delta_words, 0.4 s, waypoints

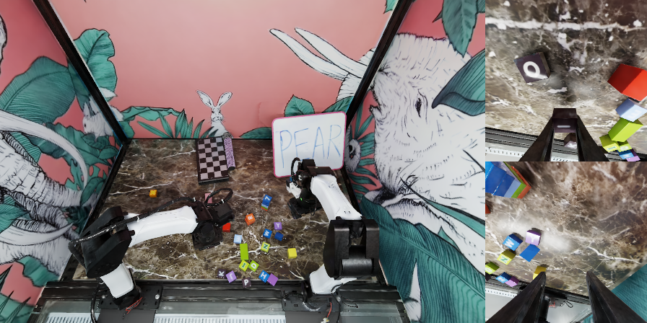R 223 790 378, 0 100 -1, 92 1 39, 59. L -123 855 283, 0 100 0, 95 0 31, 29. Camera 895, 0 78 62, 100 0 0

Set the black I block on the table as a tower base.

R right 0 open 1 L right 10 down 19 tipaway 0 close 11
